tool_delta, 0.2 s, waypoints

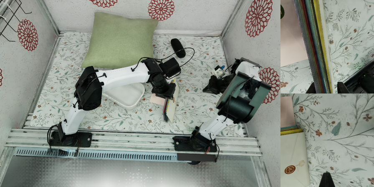R 337 750 436, -47 87 17, 84 50 -22, 0. L 140 733 387, 41 91 -7, 83 -41 -39, 26. Camera 839, 0 87 49, 100 0 0

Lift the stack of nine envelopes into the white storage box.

R500500500 L511483520505489499499
